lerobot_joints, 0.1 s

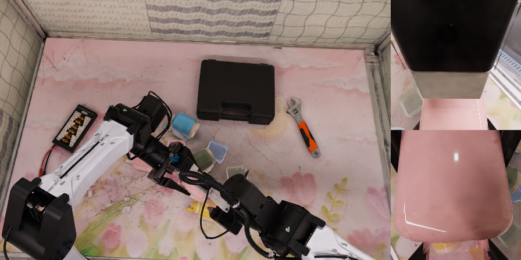R joints 55 74 53 -35 -1 -4, 187 -29 147, 29 47 -83, 86 -51 1, 55. L joints -26 105 80 -72 61 98, 223 36 179, -44 -77 -46, -87 50 -1, 54. Camera 77 22 911, 35 1 -94, 5 -100 0
{"right_j1.pos": 55.2, "right_j2.pos": 73.7, "right_j3.pos": 53.2, "right_j4.pos": -35.2, "right_j5.pos": -1.2, "right_j6.pos": -4.4, "right_grip.pos": 58, "left_j1.pos": -26.0, "left_j2.pos": 105.2, "left_j3.pos": 79.9, "left_j4.pos": -71.6, "left_j5.pos": 61.1, "left_j6.pos": 98.3, "left_grip.pos": 58}

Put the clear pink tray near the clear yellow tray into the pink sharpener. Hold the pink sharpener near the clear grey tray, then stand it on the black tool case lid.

{"right_j1.pos": 54.9, "right_j2.pos": 73.6, "right_j3.pos": 53.1, "right_j4.pos": -34.7, "right_j5.pos": -1.6, "right_j6.pos": -4.5, "right_grip.pos": 72, "left_j1.pos": -26.0, "left_j2.pos": 105.2, "left_j3.pos": 79.9, "left_j4.pos": -71.6, "left_j5.pos": 61.1, "left_j6.pos": 98.3, "left_grip.pos": 14}
